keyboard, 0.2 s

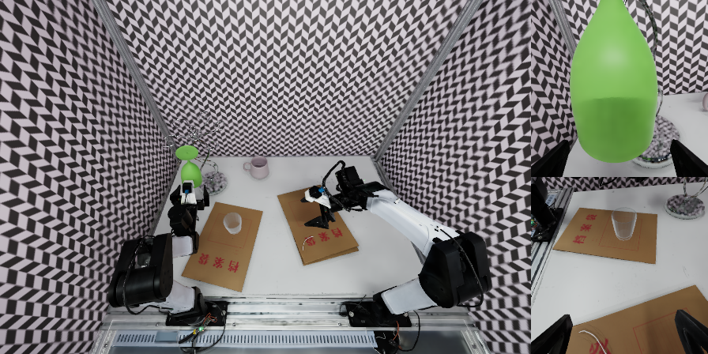R 144 622 335, -84 54 -1, 0 3 100, 93. L -306 631 452, -14 2 99, 97 20 14, 93. Camera 798, -1 78 63, 100 1 0

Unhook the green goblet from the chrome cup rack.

L> a4 f3 w25 i1
